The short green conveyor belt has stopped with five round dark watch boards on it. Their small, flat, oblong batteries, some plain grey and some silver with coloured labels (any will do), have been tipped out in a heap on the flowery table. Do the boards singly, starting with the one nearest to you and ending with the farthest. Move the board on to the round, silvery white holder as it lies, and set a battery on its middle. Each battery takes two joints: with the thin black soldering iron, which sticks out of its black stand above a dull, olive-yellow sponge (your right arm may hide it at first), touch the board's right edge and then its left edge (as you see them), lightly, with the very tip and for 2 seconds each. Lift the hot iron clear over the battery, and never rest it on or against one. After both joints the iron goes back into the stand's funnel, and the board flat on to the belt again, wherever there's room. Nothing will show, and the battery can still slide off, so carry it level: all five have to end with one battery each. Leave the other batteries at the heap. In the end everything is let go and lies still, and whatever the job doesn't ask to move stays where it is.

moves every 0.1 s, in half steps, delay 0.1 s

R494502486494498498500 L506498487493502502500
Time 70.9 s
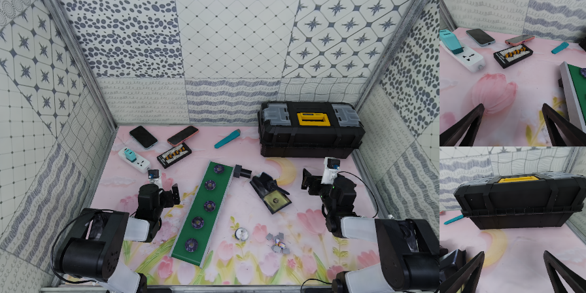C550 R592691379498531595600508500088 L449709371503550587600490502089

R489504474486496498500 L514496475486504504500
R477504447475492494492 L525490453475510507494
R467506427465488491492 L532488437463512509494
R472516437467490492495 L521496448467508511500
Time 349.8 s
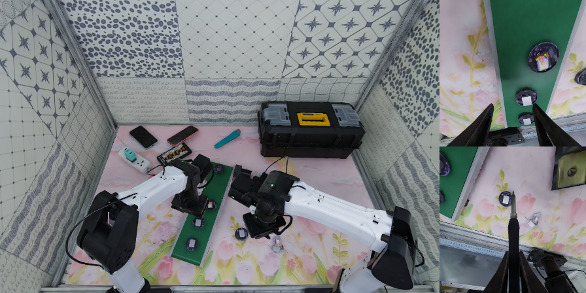C550 R533682320500600498594501533014 L477703342499600498594501466059

R577478541504494501490
R577476543506494502490
R577478541506492502490
R576478539504492501490
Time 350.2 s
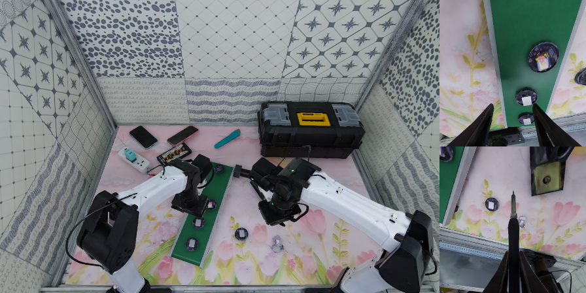C550 R544679328499600500595501531014 L477703342499600498594501466059

R576478539504492501490
R575478541504492501490
R567476540506492502490
R556472535507492504490
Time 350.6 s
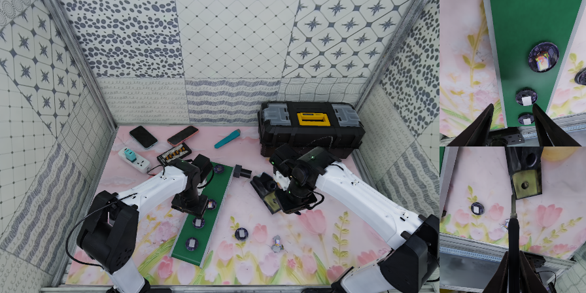C550 R556678336500600500596500529014 L477703342499600498594501466059

R545470531509490505490
R525486529507490504490
R506502529507492504490
R495506522505492504490
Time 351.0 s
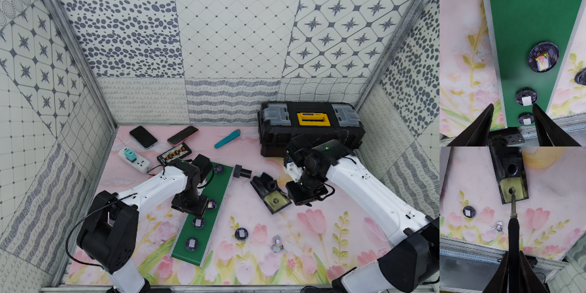C550 R563676341499600501596500530014 L477703342499600498594501466059

R492512525505494504490
R492516527503496503490
R492516525503498503490
R496510518
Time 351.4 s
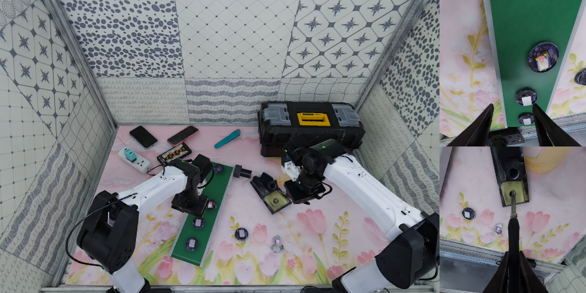C550 R562678343499600501595500532014 L477703342499600498594501466059

R498504512505498506490
R500500508505498504490
R500500506
R500504506
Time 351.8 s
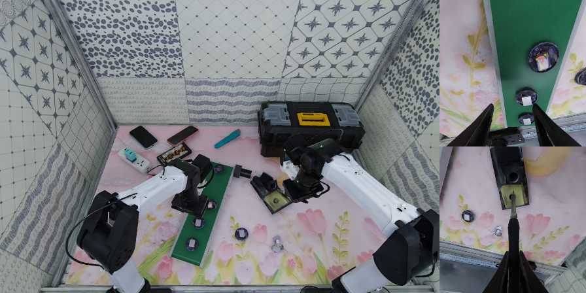C550 R562679345499600502595500532014 L477703342499600498594501466059

R499508510
R496510511
R496512513
R496514511
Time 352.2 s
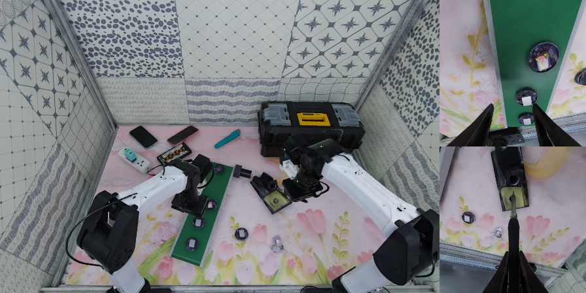C550 R562679346498600503595500532014 L477703342499600498594501466059

R497514510
R500512508
R500510508
R500510506
